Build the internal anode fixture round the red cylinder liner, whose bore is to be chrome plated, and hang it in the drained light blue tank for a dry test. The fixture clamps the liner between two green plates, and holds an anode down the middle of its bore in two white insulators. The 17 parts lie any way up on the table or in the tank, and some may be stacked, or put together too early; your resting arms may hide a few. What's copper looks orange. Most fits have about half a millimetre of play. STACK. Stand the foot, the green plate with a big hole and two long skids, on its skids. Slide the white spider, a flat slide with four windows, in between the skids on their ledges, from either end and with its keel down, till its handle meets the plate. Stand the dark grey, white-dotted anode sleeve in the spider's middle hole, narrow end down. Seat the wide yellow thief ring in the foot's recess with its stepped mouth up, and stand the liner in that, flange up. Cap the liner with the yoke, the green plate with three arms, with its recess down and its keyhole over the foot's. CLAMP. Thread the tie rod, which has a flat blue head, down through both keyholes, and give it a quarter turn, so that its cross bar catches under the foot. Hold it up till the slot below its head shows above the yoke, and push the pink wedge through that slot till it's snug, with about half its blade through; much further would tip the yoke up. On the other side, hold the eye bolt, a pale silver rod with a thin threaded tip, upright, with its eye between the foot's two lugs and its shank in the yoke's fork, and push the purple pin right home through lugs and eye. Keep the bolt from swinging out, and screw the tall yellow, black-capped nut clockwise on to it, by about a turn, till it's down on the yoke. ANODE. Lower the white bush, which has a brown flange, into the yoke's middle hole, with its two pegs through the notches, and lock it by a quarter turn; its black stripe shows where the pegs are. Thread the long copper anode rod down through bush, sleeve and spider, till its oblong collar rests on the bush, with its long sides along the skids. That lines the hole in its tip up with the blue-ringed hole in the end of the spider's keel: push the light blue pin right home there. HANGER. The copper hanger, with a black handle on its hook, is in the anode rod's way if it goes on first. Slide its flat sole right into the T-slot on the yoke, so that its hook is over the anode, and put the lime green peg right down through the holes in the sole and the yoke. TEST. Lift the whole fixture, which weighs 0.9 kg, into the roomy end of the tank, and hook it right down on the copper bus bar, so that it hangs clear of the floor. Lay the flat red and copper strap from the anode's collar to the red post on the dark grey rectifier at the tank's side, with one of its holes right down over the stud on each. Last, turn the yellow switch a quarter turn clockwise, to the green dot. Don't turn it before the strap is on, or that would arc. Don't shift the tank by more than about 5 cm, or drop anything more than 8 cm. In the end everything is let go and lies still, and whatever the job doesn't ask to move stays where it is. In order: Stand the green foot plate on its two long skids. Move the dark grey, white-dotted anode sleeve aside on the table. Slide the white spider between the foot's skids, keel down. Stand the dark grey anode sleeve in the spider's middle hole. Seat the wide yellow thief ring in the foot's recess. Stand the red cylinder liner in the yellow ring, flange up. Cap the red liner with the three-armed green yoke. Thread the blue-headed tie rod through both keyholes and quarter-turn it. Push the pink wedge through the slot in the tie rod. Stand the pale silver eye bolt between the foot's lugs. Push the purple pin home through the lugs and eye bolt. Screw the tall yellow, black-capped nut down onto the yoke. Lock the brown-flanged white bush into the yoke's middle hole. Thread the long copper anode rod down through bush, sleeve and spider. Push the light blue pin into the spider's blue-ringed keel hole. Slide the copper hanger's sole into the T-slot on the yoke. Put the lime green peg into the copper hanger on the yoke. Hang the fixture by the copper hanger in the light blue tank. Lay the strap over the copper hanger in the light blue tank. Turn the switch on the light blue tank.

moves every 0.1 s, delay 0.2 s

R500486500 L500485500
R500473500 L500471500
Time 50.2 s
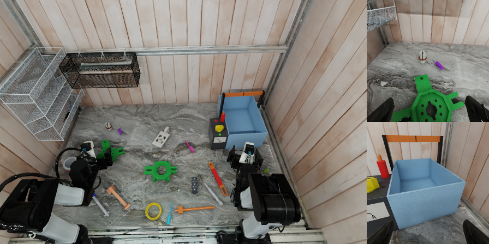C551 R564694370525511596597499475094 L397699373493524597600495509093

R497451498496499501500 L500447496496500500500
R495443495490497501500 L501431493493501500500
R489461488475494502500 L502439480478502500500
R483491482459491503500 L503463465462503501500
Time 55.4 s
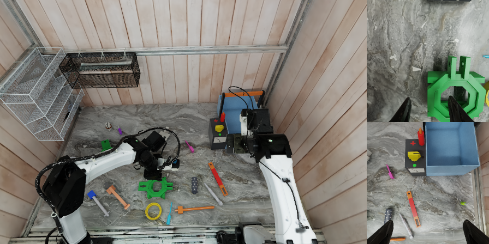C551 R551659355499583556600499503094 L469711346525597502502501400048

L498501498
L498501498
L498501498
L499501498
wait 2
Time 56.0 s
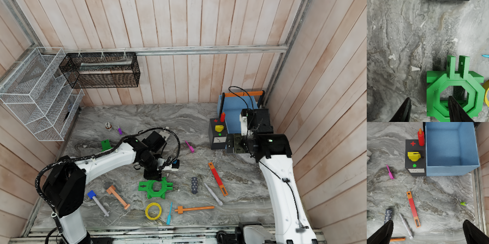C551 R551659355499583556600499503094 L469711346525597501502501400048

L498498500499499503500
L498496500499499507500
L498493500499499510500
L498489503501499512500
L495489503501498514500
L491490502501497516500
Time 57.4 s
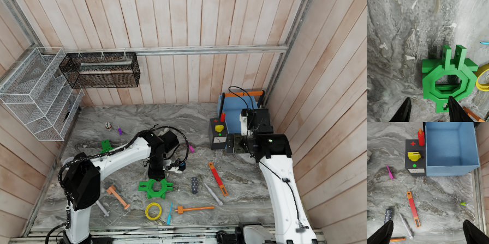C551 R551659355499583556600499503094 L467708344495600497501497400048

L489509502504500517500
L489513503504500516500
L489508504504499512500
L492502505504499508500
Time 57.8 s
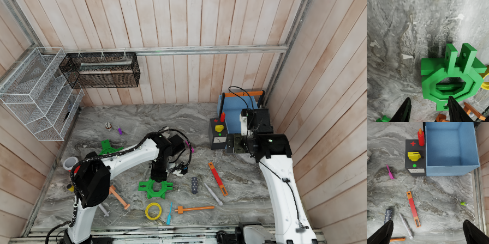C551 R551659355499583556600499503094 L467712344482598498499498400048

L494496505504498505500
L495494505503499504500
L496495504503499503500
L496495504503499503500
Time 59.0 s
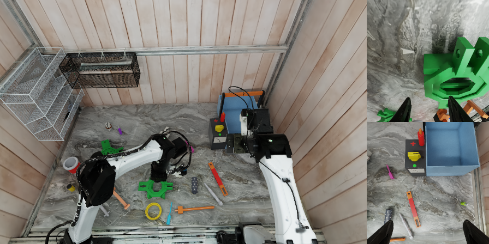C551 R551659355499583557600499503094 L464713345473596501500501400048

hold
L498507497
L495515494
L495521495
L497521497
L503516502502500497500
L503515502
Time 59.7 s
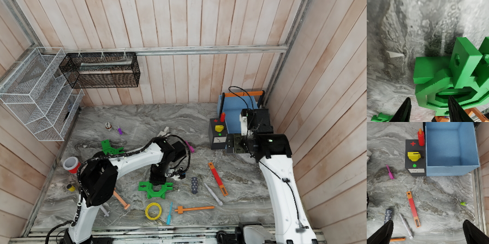C551 R551659355499582557600499503094 L462718343471596499500499400048

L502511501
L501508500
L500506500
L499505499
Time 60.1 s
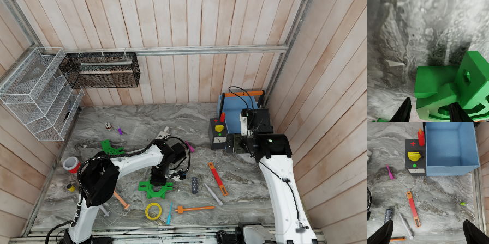C551 R551659355499582557600499503094 L463720344473596500500501400048

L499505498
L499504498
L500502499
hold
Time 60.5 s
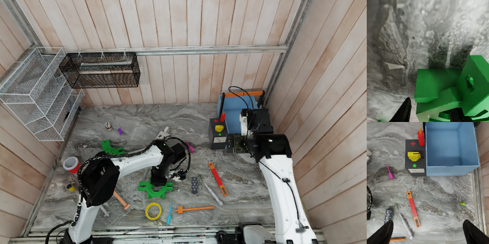C551 R551659355499582557600499503094 L463721344473596501500501400048

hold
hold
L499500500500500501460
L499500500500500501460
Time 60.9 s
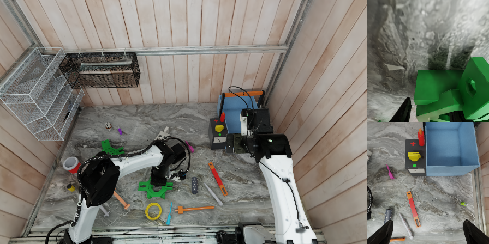C551 R551659355499582557600499503094 L463722344474596501500501400048

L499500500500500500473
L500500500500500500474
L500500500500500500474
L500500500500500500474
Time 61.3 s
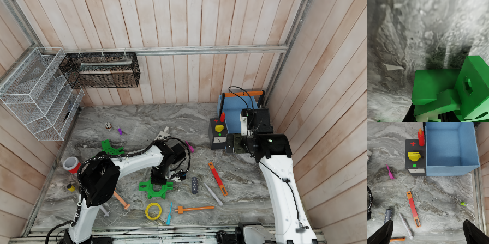C551 R551659355499582557600499503094 L463722343473596501500501400026

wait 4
L500495500
L500489500
L501484501500498499490
L501479501
L505472504502494497490
L507468506503491496490
L513458510504483493490
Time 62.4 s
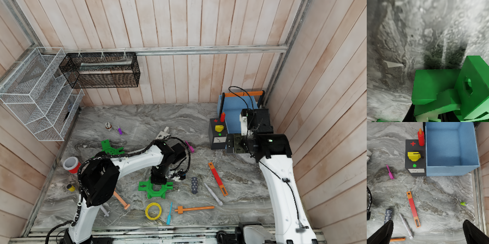C551 R551659355499582557600499503094 L463720343473596500501501400026

L518450512505476490490
L521442512505463486490
L518442511504453485490
L508464502498445489490
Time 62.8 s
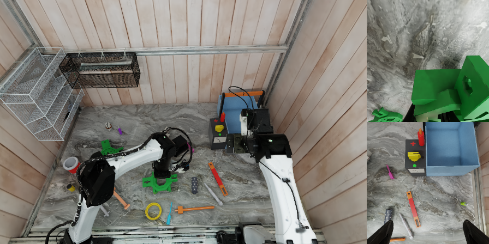C551 R551659355499582557600499503094 L469710347480598503516506401026

L501487494493441493490
L492515483487444499490
L489531479485447503490
L488535479486455505490
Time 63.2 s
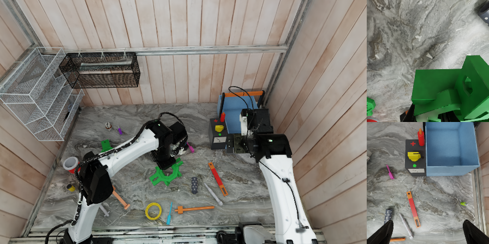C551 R551659355499582557600499503094 L473700349491600498562504421026

L492532483490461504490
L497526489494470502490
L500522493496477500490
L502512498498485498490
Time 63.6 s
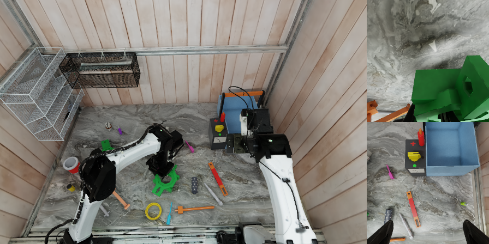C551 R551659355499582557600499503094 L468712342487597480588502453026

L503505501499491498490
L503498502500494497490
L502496502500496497490
L501495501499497498490
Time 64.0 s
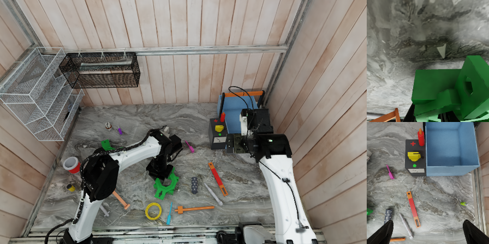C551 R551659355499582557600499503094 L467718341488597477594503466026

L500495500499498498490
L500495500
L501495500
L501495500
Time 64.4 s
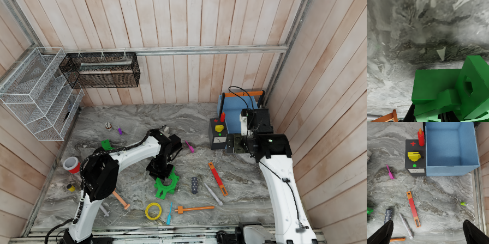C551 R551659355499582557600499503094 L468718341490597476595502468026

L500495500
L500495500
L500495500
L500496501
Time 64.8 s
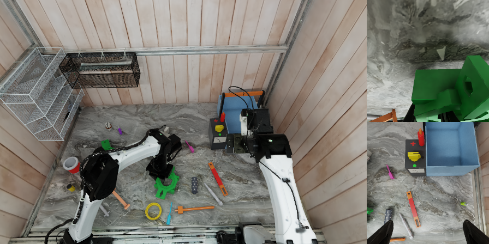C551 R551659355499582557600499503094 L468718341491596475595501468026

L501496501
L501496502
L501496502
L501496502
L501497501
L501498501
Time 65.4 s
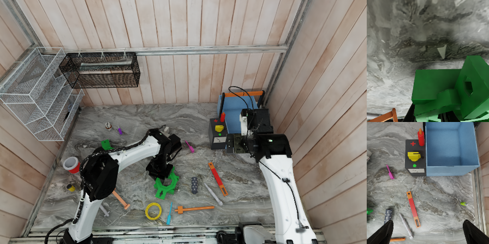C551 R551659355499582557600499503094 L468718341490596475595501468026

L501498501
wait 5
L500506500
L500513500499501501490
L500516499
L500519499
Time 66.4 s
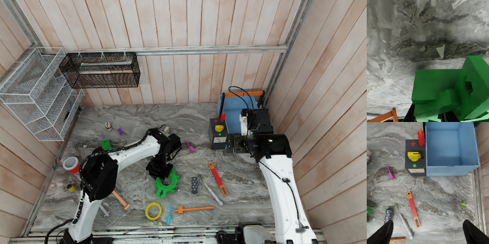C551 R551659355499582557600499503094 L468717341491597476595501468026

L499519498
L497518496498501502490
L496518495497501502490
L496517495497501503490
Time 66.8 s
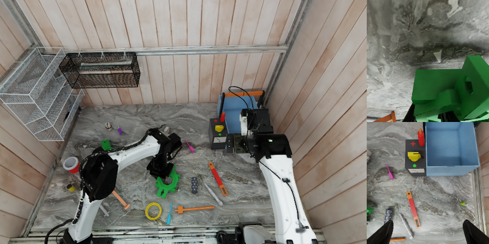C551 R551659355499582557600499503094 L469718342493597477595500468026

L497515496497501502490
L497515496497501502490
L497514496497501502490
L497512496497500502490
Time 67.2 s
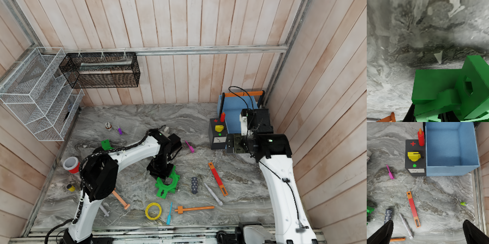C551 R551659355499582557600499503094 L469718342493597477595500468026

L498510497
L499506498
hold
hold
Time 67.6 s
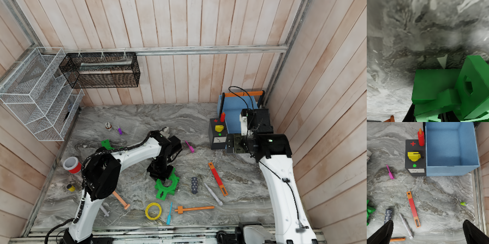C551 R551659355499582557600499503094 L468721341491596475595501468026

hold
R500500500500500500460 L500500500500500501521
R500500500499500500460 L500500500500500500521
R500500500500500500478 L500500500500500500519
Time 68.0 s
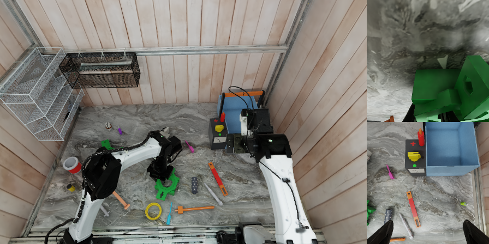C551 R551659355499582557600499503085 L468722341491596475595501468027

hold
hold
hold
hold
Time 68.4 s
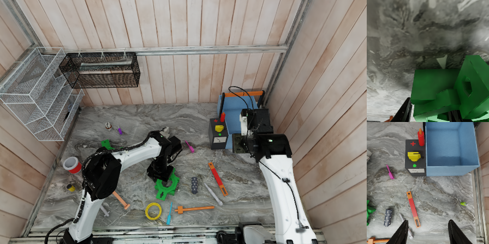C551 R551659355499582557600499503054 L468722341491596475595500468046

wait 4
R491511496496501498500 L500494502
R482522493492502497500 L500489503
R469540487486504495500 L501483504
R465557482481507493500 L501479506
R462567478477510491500 L495474506503501499500
R464568476477512489500 L490470506505503498500
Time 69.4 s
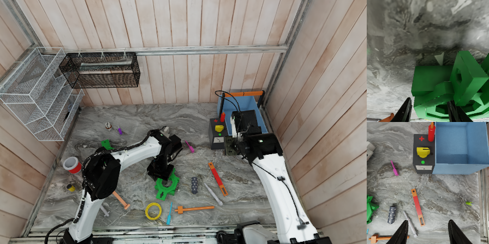C551 R542664354499585552600497507054 L469719342492597475595500468046

R465566476478513489500 L485472505507504497500
R466565475478514488500 L484469505510504495500
R467563474478514488500 L482469505514506493500
R467561473479513487500 L482471508517507491500
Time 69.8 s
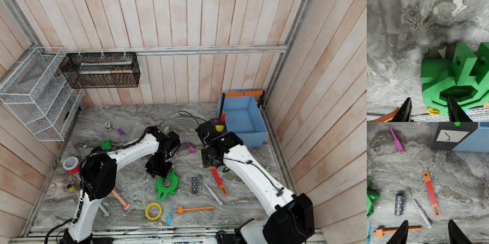C551 R525684348508595531599489507054 L466715343492597477594500466046

R472552475482511489500 L477469510521509489500
R473543479484510491500 L474466514526511486500
R482534483488509493500 L469460518531513484500
R488530485490507494500 L467456521535515482500
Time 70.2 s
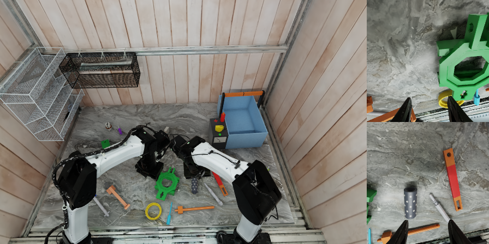C551 R512704342521597510598478504054 L458708341497599488592498460046

R498519486493506495500 L471457523535515482500
R503510489494504496500 L475460523534515484500
R505504490496503497500 L483466522529514487500
R506503490496502497500 L488471520525513488500
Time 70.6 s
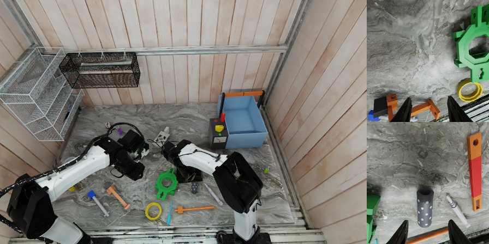C551 R506712340524597503597476500054 L444698341512598513587496451046

R507503490496502496500 L498478517519510491500
R508503490495501496500 L505483514514507493500
R508502490495501496500 L510486513511505494500
R507502491496500496500 L510487511509504495500
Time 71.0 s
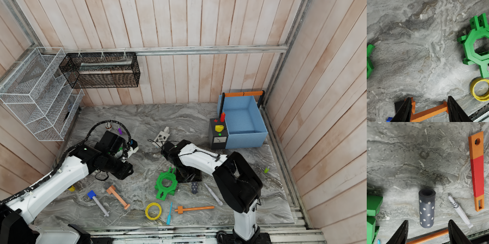C551 R506712340523597503597477498054 L437693344520594528582499443046

R506502493497500497500 L508488510508503495500
R504502495498500498500 L508488510508502495500
R503502497 L507489508507501496500
R502502498 L505491507506501497500
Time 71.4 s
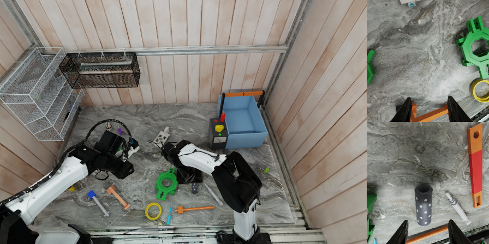C551 R507713338526597500597474498054 L438692345522593530580500440046

R502502498 L503494504503500498500
L502498502
hold
hold
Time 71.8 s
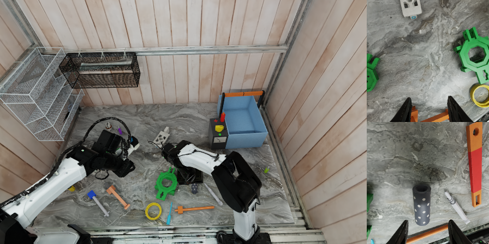C551 R508713338527596499596473499054 L439690347526590535580501440046

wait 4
R500506502
R500513502499500500500
R500519503
R499522504
R498520504
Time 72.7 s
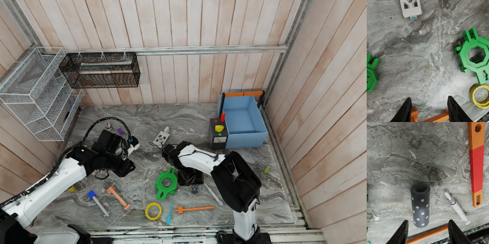C551 R508715337528596498596472499054 L439690347526590535580501440046

R497516505
R497510506
R497506505
R498503504
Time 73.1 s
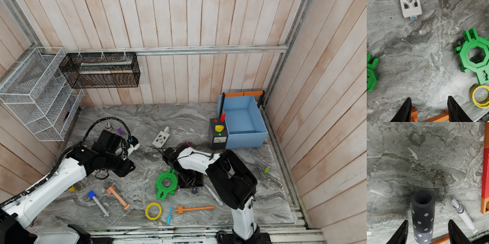C551 R508720337528596497596472499054 L439690347526590535580501440046

R499503504
R499502503
R499502503
R500502502
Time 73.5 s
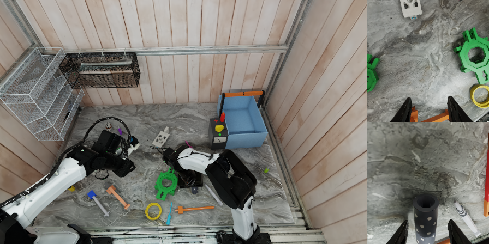C551 R508721337528596497596472499054 L439690347526590535580500440046

R500502502
R501501502
hold
hold
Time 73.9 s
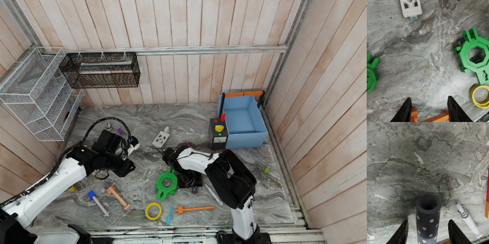C551 R508722337527596498596473499054 L439690347526590535580500440046

hold
hold
hold
R500500500500500500460
R500500500500500500460
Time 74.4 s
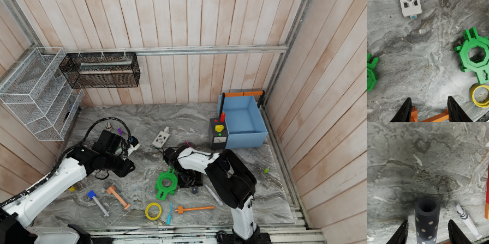C551 R508722338527596498596473499054 L439690347525590534580500440046

R500500500500500500466
R500500500500500500474
R500500500500500500474
R500500500500500500474
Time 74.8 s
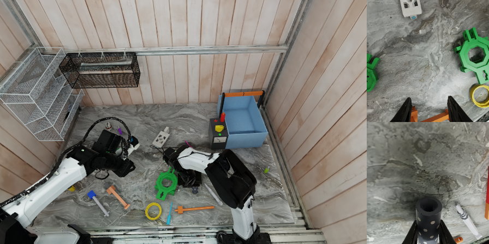C551 R508722338527596498596473499028 L439690347526590535580500440046

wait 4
R500494500
R500489500 L500500500
R500484504 L500501500
R501478508 L499501500
R502476526501499501490
R504477541502497501490
R507483550501496500490
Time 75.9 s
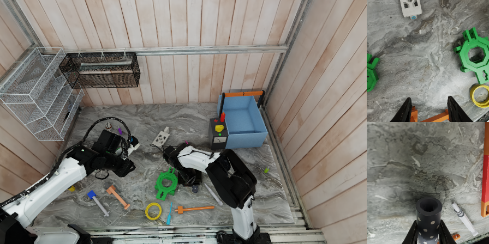C551 R508719339527596497596473499028 L439690347526590535580500440046

R508490550501494498490
R508499537500494497490
R507504527500494497490
R504502514500495497490
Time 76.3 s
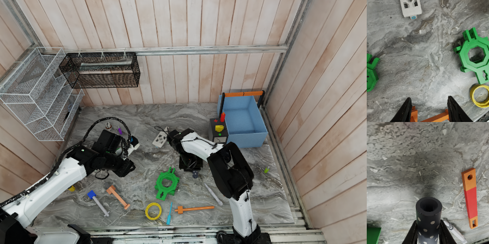C551 R509716355524597499597476499028 L439690347526590535580500440046

R502498509501496498490
R500494507502497499490
R499493507503498499490
R499493506503499499490
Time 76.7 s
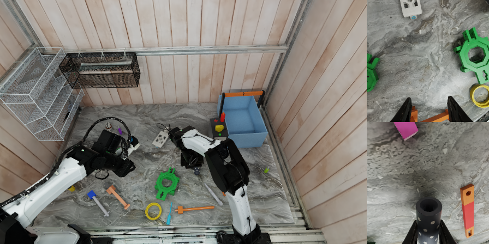C551 R510719358526597497597474503028 L439690347526590535580500440046

R499493507503499499490
R500494505
R500496502
R501498499
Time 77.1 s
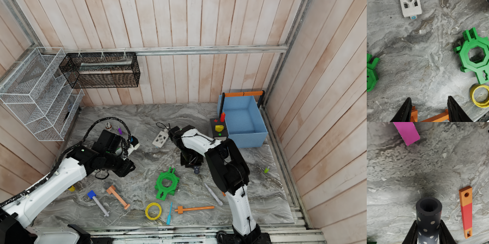C551 R510718360526597499596474504028 L439690347526590535580500440046

R500498499
hold
hold
hold
